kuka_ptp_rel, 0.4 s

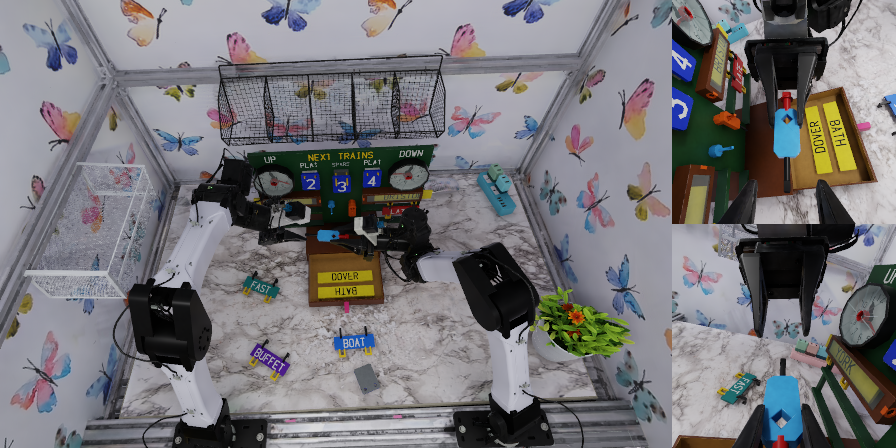R joints 25 123 67 59 -61 -13, 398 37 188, 9 100 3, 96 -9 26, 25. L joints -9 109 101 -61 50 85, 395 116 229, 10 -79 -61, -95 10 -28, 40. Camera -89 36 945, 57 0 -82, -3 -100 -2

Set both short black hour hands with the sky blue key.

R: PTP_REL {A1 4.81, A2 -1.42, A3 -0.87, A4 -0.43, A5 12.58, A6 -0.35}
R: GRIP(13.8)
L: PTP_REL {A1 -0.67, A2 -10.81, A3 -15.85, A4 6.21, A5 -2.74, A6 -2.60}
